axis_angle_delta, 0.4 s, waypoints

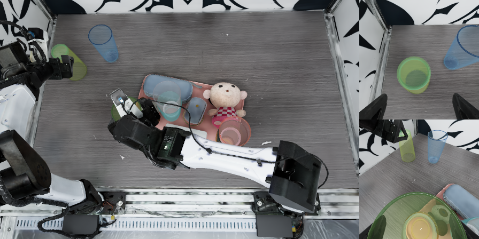R 248 175 197, 68 52 -52, 61 -79 -1, 81. L 441 424 161, 75 -3 -66, -4 -100 0, 89. Camera 2 1 873, 31 3 -95, 0 -100 -3

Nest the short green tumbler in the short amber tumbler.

right position: 0.1 -0.3 -0.5; rotation: 0.56 -0.57 -0.61 2.3; gripper: 7.5
left position: 0.6 0.8 1.0; rotation: 0.20 -0.85 0.49 1.8; gripper: 9.0
